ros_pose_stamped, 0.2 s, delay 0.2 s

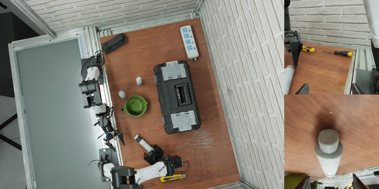R 275 -241 62, -34 36 -87, -75 -66 2, 58. L 99 -193 104, 43 -90 1, -90 -43 0, 60. Camera 260 -65 1332, 1 13 -99, 99 -12 -1
right_pose: {position: {x: 0.2745, y: -0.2407, z: 0.0617}, orientation: {x: -0.881, y: 0.398, z: 0.237, w: 0.096}}
right_gripper: {position: 0.0583}
left_pose: {position: {x: 0.0994, y: -0.1934, z: 0.1044}, orientation: {x: 0.595, y: -0.373, z: 0.603, w: 0.380}}
left_gripper: {position: 0.0599}

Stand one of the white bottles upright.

right_pose: {position: {x: 0.2761, y: -0.2349, z: 0.0335}, orientation: {x: -0.884, y: 0.399, z: 0.223, w: 0.100}}
right_gripper: {position: 0.0584}
left_gripper: {position: 0.0601}
